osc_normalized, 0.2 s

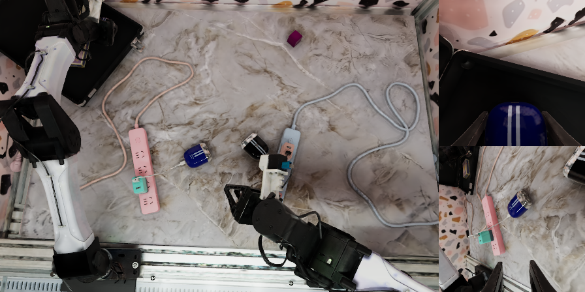R 180 -18 146, 48 60 -64, -6 -71 -70, 28. L 666 377 31, 67 -10 -73, -23 -97 -8, 57. Camera 132 8 769, 23 2 -97, 4 -100 -1

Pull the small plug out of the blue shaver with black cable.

[0.085, 0.053, 0.019, 0.252, 0.157, -0.145, 0.39, 0.000, 0.000, 0.000, 0.000, -0.005, 0.000, 0.14]
